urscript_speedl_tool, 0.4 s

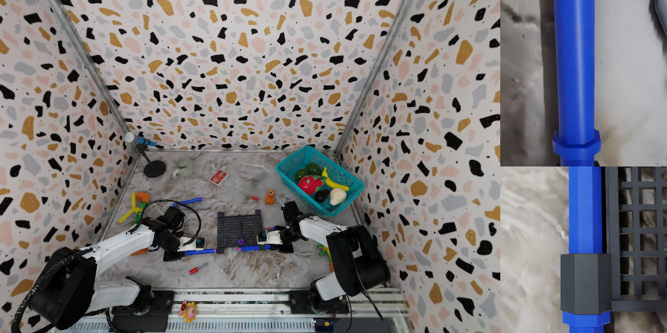R 99 875 308, -49 87 -5, -8 1 100, 16. L -253 865 278, 22 98 0, 9 -2 -100, 15. Camera 889, 1 76 64, 100 -1 0

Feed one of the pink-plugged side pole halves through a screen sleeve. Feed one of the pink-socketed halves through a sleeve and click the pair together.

speedl(in_tool([0.000, 0.000, 0.000, 0.00, 0.00, 0.00]), a=5) # right
rq_move(255) # right
speedl(in_tool([0.006, 0.001, 0.002, 0.00, -0.01, 0.01]), a=5) # left
rq_move(255) # left
